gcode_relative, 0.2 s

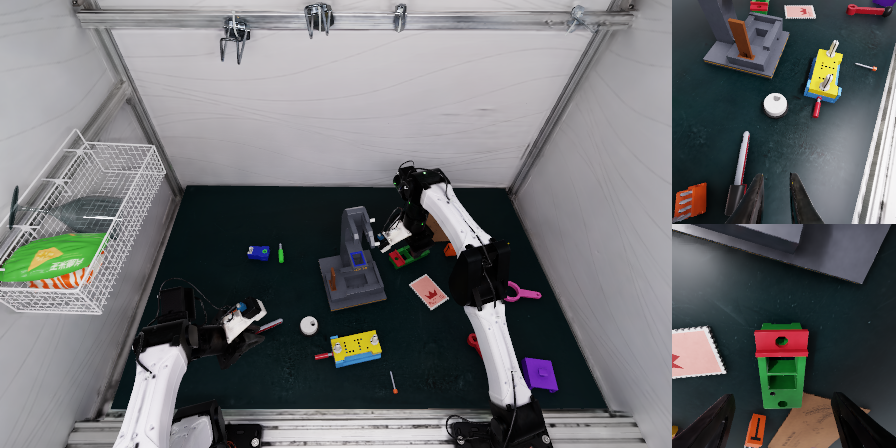R 470 -161 75, 1 0 -100, 90 44 1, 76. L 189 221 122, 36 -67 -65, -88 -47 0, 23. Camera -121 56 877, 64 -1 -77, -1 -100 1

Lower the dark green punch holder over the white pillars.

T1 G91 G1 X2.5 Y0.8 Z-5.4 A0.6 B-0.7 C0.3 S76.8
T2 G91 G1 X0.0 Y0.0 Z0.0 A0.0 B0.0 C0.0 S23.1
